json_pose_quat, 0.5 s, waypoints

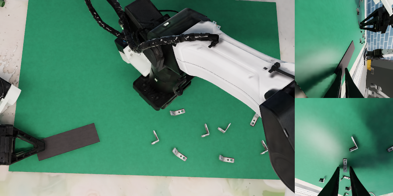R 291 -100 22, 0 0 -100, 67 -74 0, 23. L 195 131 19, 7 -85 -52, -19 -52 83, 7. Camera 1 -3 854, 32 -8 -94, -4 -100 7
{"right": {"position": [0.291, -0.100, 0.022], "rotation": [0.002, 0.933, 0.361, -0.002], "gripper": 0.023}, "left": {"position": [0.195, 0.131, 0.019], "rotation": [0.485, 0.869, -0.064, 0.078], "gripper": 0.007}}

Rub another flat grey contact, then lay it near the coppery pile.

{"right": {"position": [0.287, -0.095, 0.048], "rotation": [-0.001, 0.937, 0.349, -0.006], "gripper": 0.000}, "left": {"position": [0.192, 0.134, 0.012], "rotation": [0.473, 0.877, -0.052, 0.070]}}
